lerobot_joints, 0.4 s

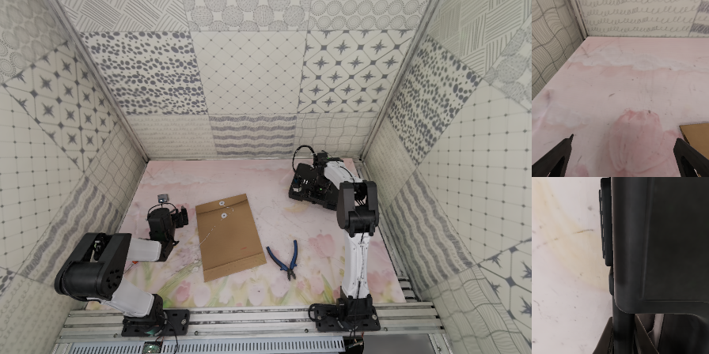R joints 3 129 103 -60 -5 -67, 447 -270 38, 4 9 -100, 94 -35 1, 17. L joints -2 91 21 45 -17 0, 377 337 83, 87 26 -42, 23 -97 -11, 93. Camera -110 -42 874, 64 -1 -77, -2 -100 0
{"right_j1.pos": 3.2, "right_j2.pos": 128.9, "right_j3.pos": 103.1, "right_j4.pos": -60.4, "right_j5.pos": -4.7, "right_j6.pos": -67.0, "right_grip.pos": 18, "left_j1.pos": -2.3, "left_j2.pos": 91.0, "left_j3.pos": 21.2, "left_j4.pos": 44.7, "left_j5.pos": -17.5, "left_j6.pos": -0.1, "left_grip.pos": 100}

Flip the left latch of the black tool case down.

{"right_j1.pos": 11.8, "right_j2.pos": 119.5, "right_j3.pos": 89.1, "right_j4.pos": -53.7, "right_j5.pos": -4.6, "right_j6.pos": -57.3, "right_grip.pos": 2, "left_j1.pos": -2.3, "left_j2.pos": 91.0, "left_j3.pos": 21.2, "left_j4.pos": 44.7, "left_j5.pos": -17.5, "left_j6.pos": -0.1, "left_grip.pos": 100}
